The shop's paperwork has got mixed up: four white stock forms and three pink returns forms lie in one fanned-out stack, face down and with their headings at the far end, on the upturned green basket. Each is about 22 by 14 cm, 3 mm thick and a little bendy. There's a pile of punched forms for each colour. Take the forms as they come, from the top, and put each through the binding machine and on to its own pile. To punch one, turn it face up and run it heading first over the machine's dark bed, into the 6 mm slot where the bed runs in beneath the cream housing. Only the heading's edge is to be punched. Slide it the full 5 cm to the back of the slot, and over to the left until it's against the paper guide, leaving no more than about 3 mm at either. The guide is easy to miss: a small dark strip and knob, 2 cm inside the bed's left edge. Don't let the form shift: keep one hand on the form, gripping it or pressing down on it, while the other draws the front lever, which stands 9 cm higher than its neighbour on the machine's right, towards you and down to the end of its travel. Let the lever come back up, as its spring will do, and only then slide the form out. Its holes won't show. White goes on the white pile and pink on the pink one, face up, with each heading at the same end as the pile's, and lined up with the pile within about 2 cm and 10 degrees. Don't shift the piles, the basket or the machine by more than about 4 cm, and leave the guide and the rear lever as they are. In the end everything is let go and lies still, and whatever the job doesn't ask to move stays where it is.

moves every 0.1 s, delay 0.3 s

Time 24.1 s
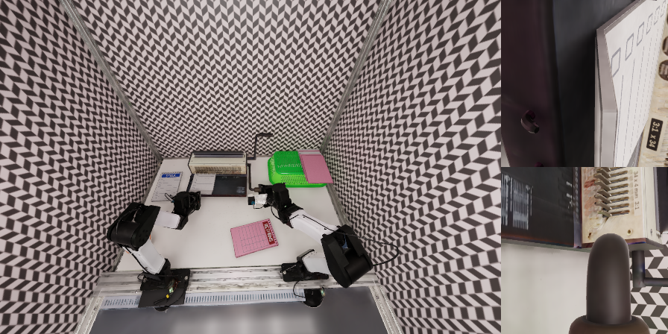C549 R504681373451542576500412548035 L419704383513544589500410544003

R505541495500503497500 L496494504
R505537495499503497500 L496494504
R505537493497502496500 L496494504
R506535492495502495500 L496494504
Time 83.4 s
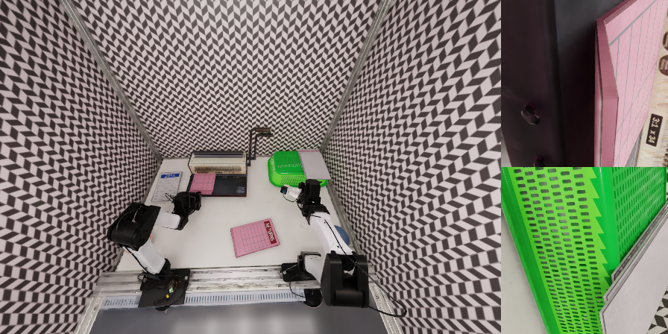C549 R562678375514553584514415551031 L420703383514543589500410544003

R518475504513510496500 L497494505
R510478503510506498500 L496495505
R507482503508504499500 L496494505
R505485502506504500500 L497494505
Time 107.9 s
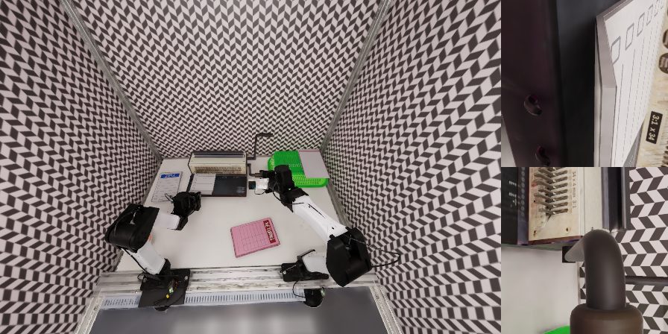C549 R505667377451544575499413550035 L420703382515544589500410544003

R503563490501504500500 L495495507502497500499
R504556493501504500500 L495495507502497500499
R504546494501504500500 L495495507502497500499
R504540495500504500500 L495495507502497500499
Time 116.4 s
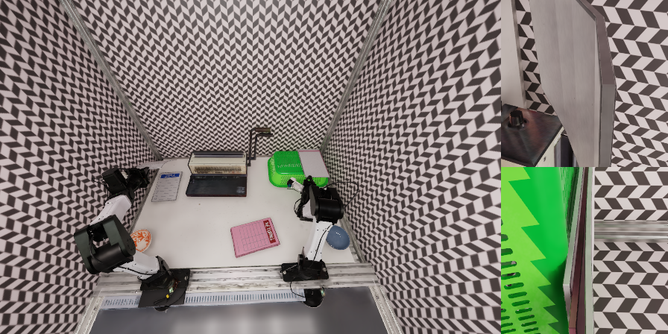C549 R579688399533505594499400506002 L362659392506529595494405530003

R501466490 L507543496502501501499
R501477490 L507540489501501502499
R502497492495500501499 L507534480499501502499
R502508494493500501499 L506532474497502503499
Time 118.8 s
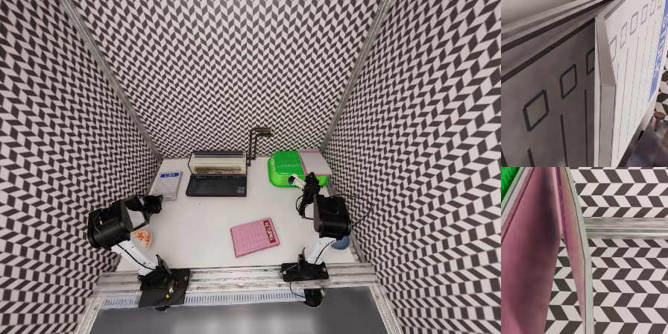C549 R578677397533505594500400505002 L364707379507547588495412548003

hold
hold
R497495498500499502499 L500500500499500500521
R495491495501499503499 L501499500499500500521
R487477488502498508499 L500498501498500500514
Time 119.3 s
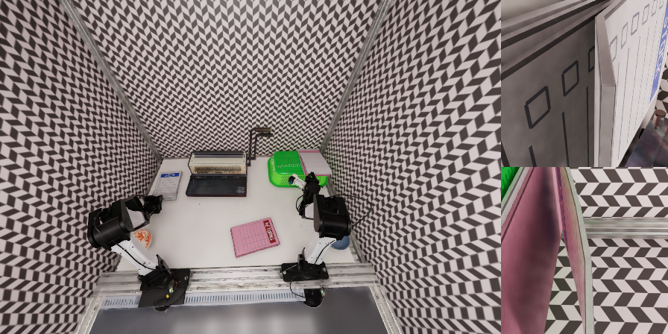C549 R578677397533505594500400505002 L364707379508547588494412548003

R480467482504497512499 L500496501497499500500
R470461475505496521499 L499493500491499500500
R463463473504495527499 L498488500485499500500
R459480472501495536499 L498480496479499500509
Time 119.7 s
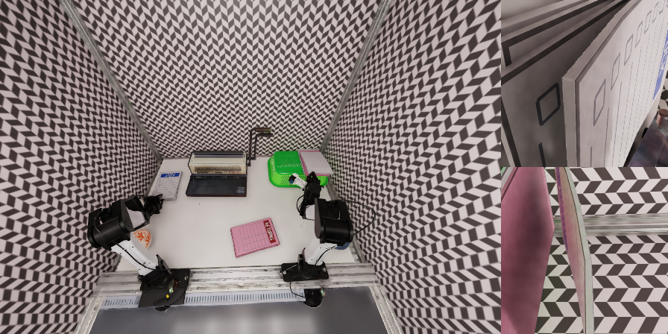C549 R577671394533504594504400503002 L364708379509549587493413549022

R460496474499495543499 L501478488473499499509
R458511476497494550499 L508473477478499499505
R458517477497494554499 L515470467484499499500
R457517477498495557499 L530463463495499500500
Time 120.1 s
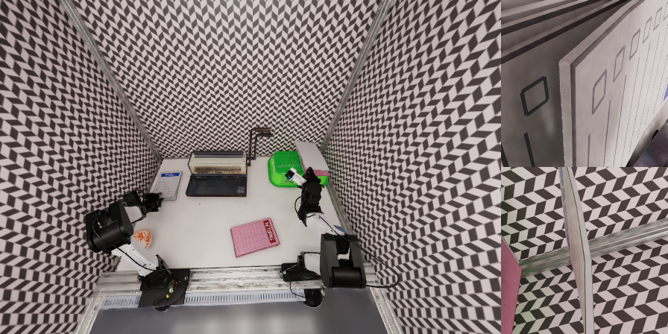C549 R562652384522498597535407490002 L364703380510561579493422562030

R457514476499495558499 L540454467504499501500
R456512477499497558499 L557455471509500501500
R455511478498499559499 L564457476511499500500
R451512480495500559499 L567460479511498500500
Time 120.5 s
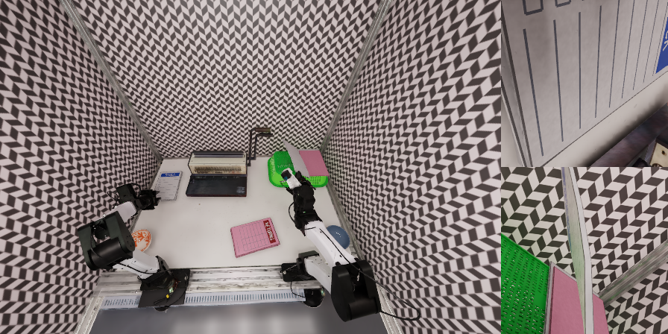C549 R546652376509505599579439496002 L372691371511565575494425566030

R450513482492502559499 L565461480511496499500
R450509483491503559499 L561462480511494499500
R449505485491504559499 L558463480511492498500
R448502486491504559499 L555464481511490498500
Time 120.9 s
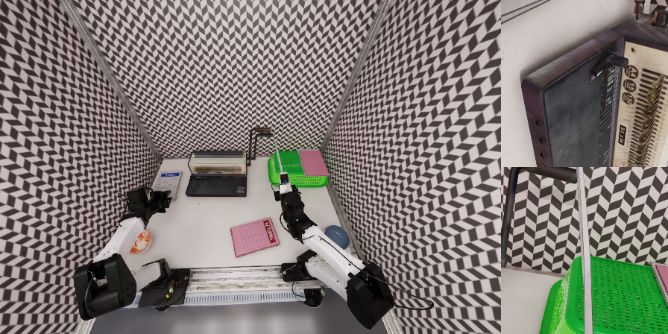C549 R529655369498510600599484504002 L394678365517556581500417556030

R446501486491504559499 L552465482511488499500
R442501488489505559499 L549463483512486499500
R438500489487506559499 L546456486515485499500
R434498492485507559499 L538449491517484498500
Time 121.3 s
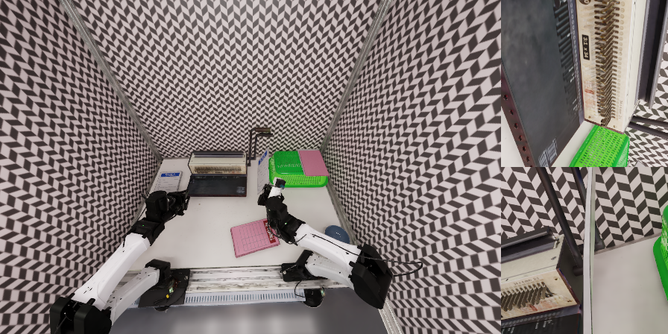C549 R509658363486516598591540506002 L423667358525545586504411545030

R431500493483507558499 L532448495517484496500
R436502494482506553499 L517457499514484496500
R440505494482506548499 L507463501512485495500
R456505495486505537499 L495469503509487494500
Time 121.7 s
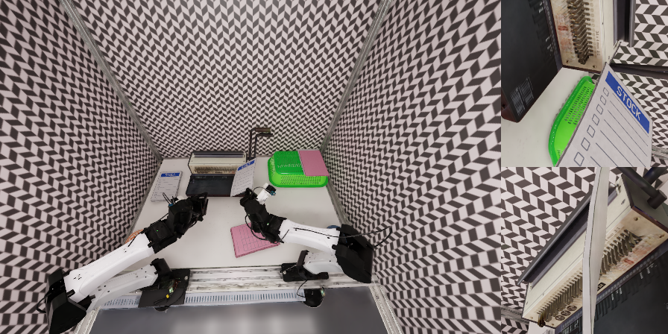C549 R484659359475521595549587494002 L449658350527535590508406534030

R468505496489504527499 L491474503507490494500
R483504497494503515499 L490479503505492495500
R490501499497502508499 L492481502505493496500
R493500499499501502499 L493482502504494496500
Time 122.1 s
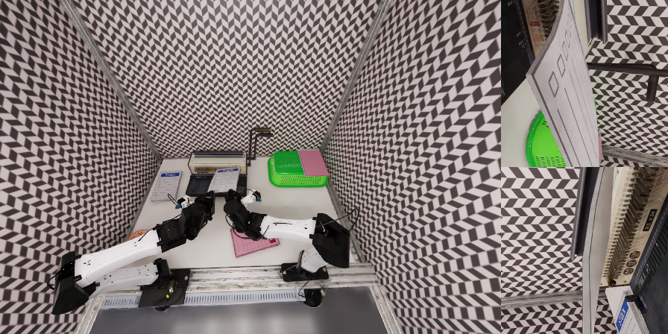C549 R468661357469523592508597478002 L452653350520530593506404529030

R493500499 L494482501504495496500
R493500499 L495485501503496496500
R494500499 L497492500502498498500
R496501499 L498495499
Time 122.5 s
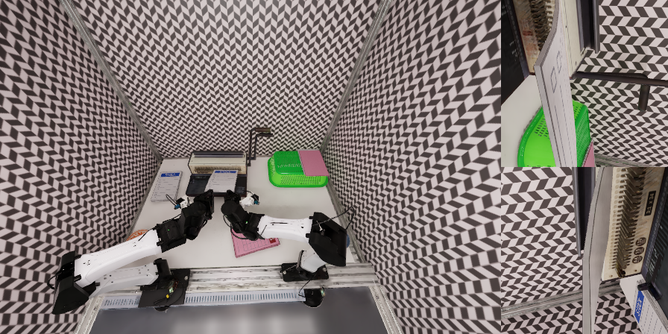C549 R467661357469524592500597475002 L451651350517527595504404527030

R499502499 L499497499
L500498499
hold
hold
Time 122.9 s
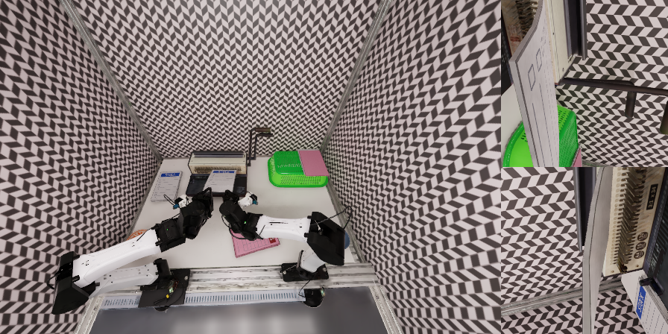C549 R466661357468523592500597475002 L450649350515525596502403525030

hold
hold
hold
hold
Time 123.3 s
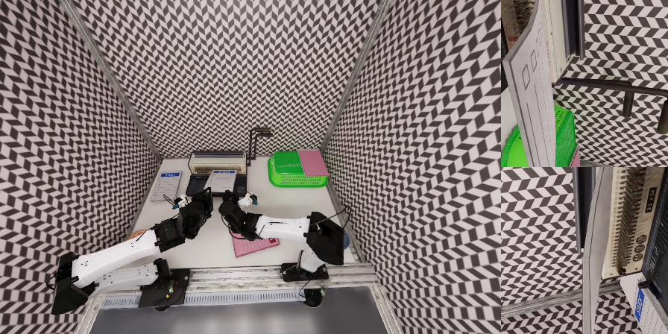C549 R466661357469524592501597475002 L450648350515525596501403525030

hold
L501504500500500500506
L501508500500500500506
L502518502
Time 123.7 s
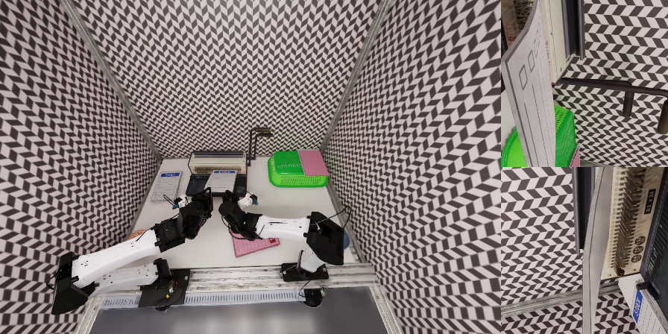C549 R466661357469524592502597476002 L450648350515525596501403525030

L503528505
L505536511
L507535518
L509526524
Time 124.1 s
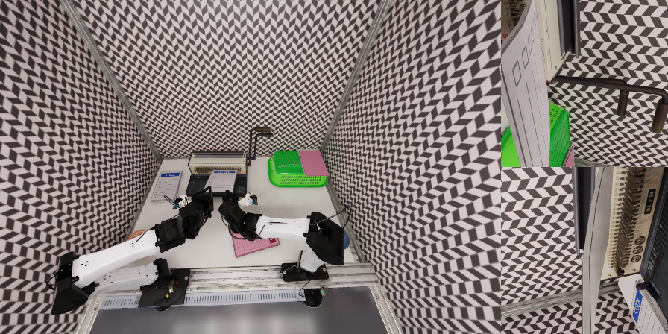C549 R466661357469524592502597476002 L451650351516523596499403524035

L509518528
L508513524
L507508519
L506502512
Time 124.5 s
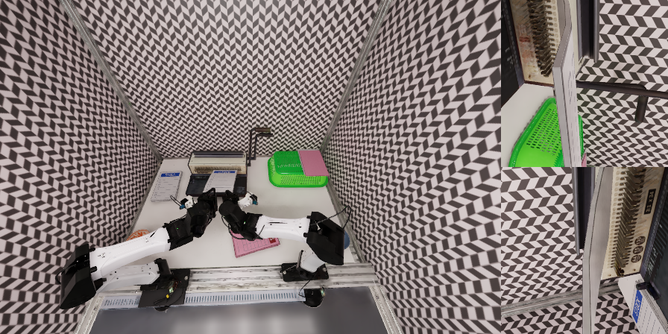C549 R466661357469524592502597476002 L453658356514525596500403525035

L504499508
L502501505
L501503504
L500504504499501501465
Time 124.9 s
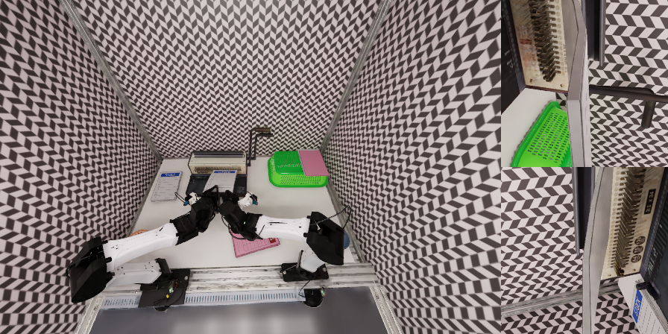C549 R466661357469524592502597476002 L455660361515525596500403525035

L500505503499501501465
L500503503500500501486
R499505499 L499501502
R499505499 L499501502
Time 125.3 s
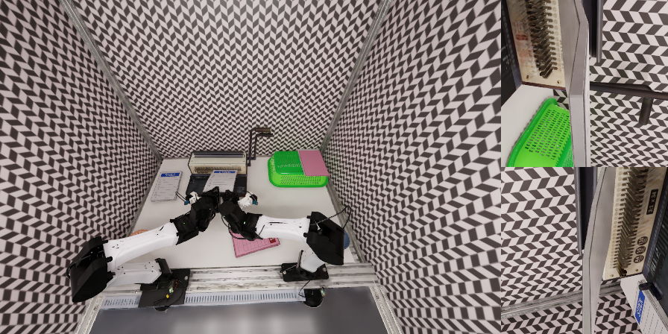C549 R466660357470523593500597476002 L455660361516525595500403525009

R498505498 L498501501
R498505498 L498501501
R499504498 L498501501
R499504498499499499529 L498501501
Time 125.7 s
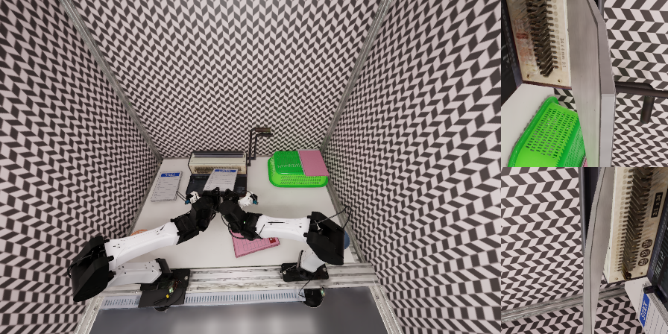C549 R466660358471522593500597477002 L456660361517525595501403525002

R499504498499499499529 L498501501
R499503499499499499519
R503500502 L501501498
R504498503 L501501497
R504497503 L501501497
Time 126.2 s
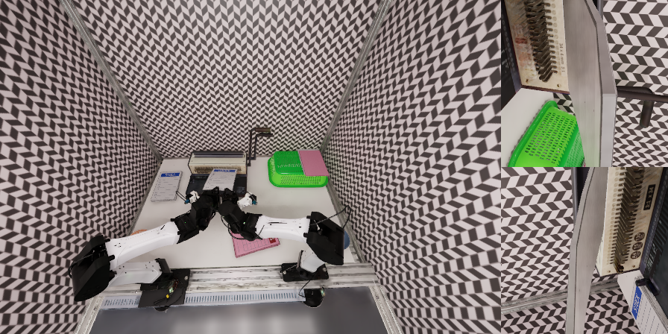C549 R465661356468524592502597475029 L455660362516525596501403525002

R506497502501502501500 L495504497496501500499
R507497501 L489508497493500500499
R518495498 L476519497489501500499
R529491496502501499500 L464527497486501499499
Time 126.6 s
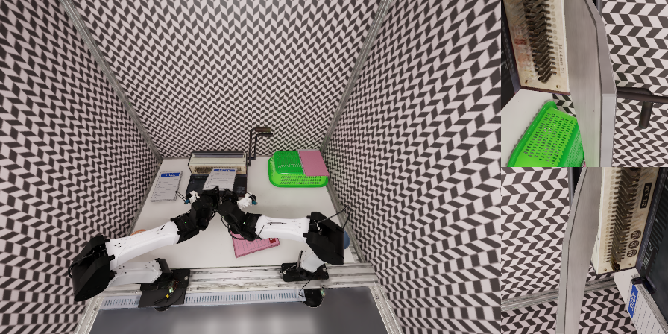C549 R465662356468525591503597475029 L455660362515525596501403525002

R547482501505498492500 L454542498486502499499
R560475509509495484500 L453554497487504500499
R570471522513490471526 L461559499490505500499
R571472529515485459526 L471553502495507499499
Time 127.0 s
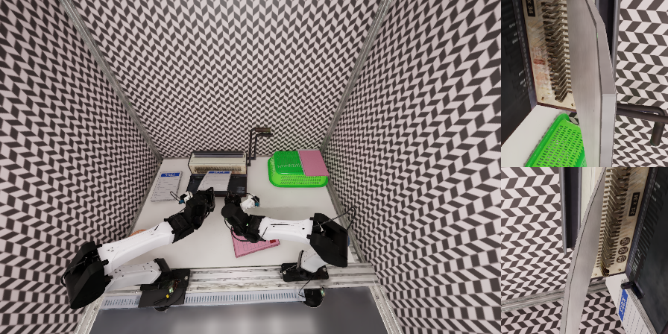C549 R470664355468526591506596474029 L445664363512531594500405532002

R566474533516480450513 L484539505501508497499
R560477532517476444500 L490532508504508496499
R541480532517473439500 L497523509506508496499
R523475534519470437500 L500515510507507496499
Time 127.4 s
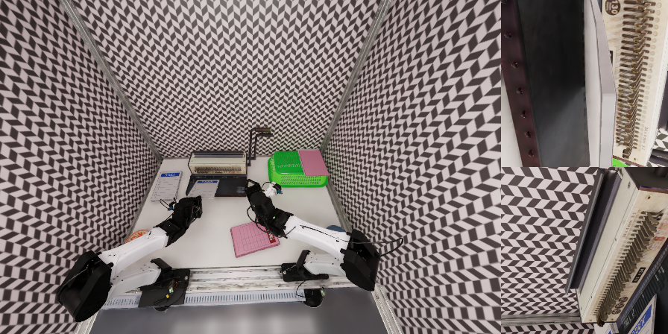C549 R496654364473523593530594486054 L428684363508544590500410544002

R499465539523467436500 L503505509508506497499
R485463544526466434500 L504499507507505497499
R479464547528466433500 L505494504506504497499
R479463547529468433500 L504495502504503498499
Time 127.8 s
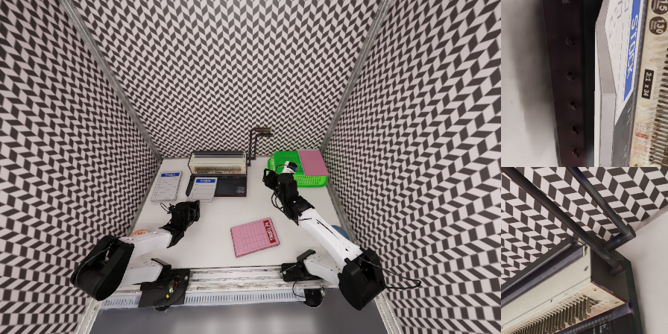C549 R516649378473528592578562504055 L423696365511544589501410544002

R482462549531469433500 L504498500502503498499
R485463550532471433500 L503501498
R488469553533471432500 L503503497
R490475555533471432500 L503504497
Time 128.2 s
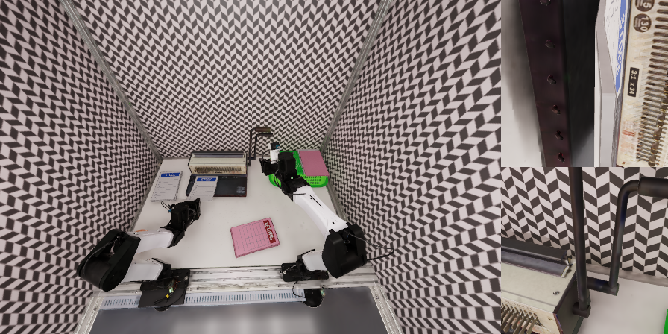C549 R511641396462530588592498540055 L424694367513539591500408539002

R493482554531472436500 L502503498
R494486551529473440500 L502502499
R495490536523478453500
R496491524518483465500
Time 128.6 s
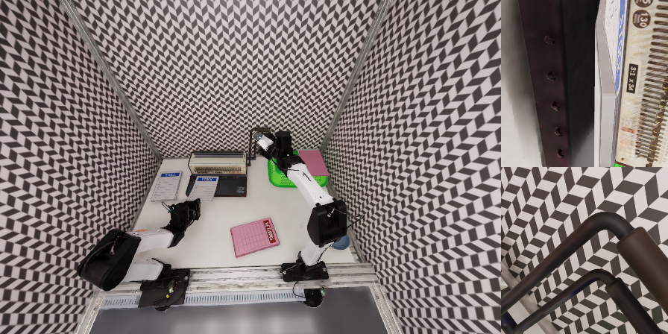C549 R508633415458531586554433551055 L424695366515538591500408539002

R497493508511489479500
R498491502507493489500
R499492500504496496500
R499490501503497499500
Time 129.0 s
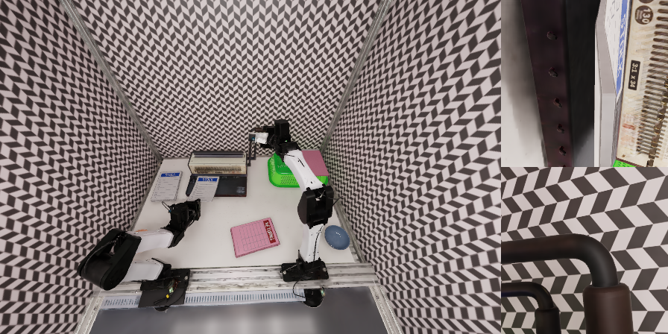C549 R507632429456534583504408539055 L424695366516538591500408539002

R499489501503498501500
R500489502503499501500
R500492502
R500494502
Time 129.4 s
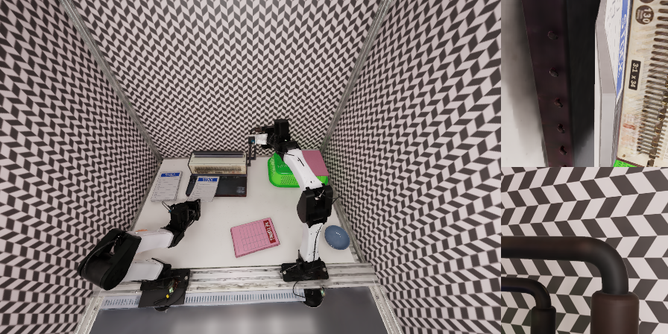C549 R506632428455534582498407538055 L424695366516539591500408539002

R500497501
hold
hold
hold
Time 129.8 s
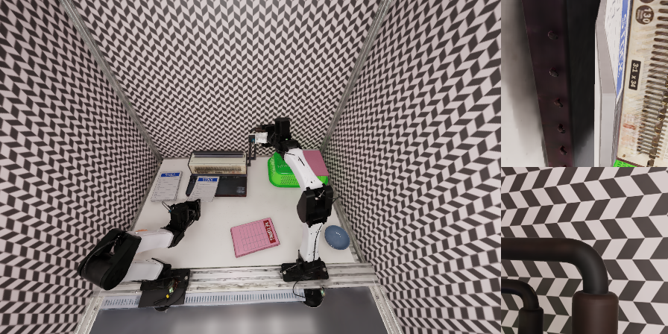C549 R506630429454533583498407536055 L424695366516539591500408539002

R500501503 L498500501
R500502505 L497501502
R500505511 L493502504500498501499
R500505517 L489503507
R501506522 L486503511501497501499
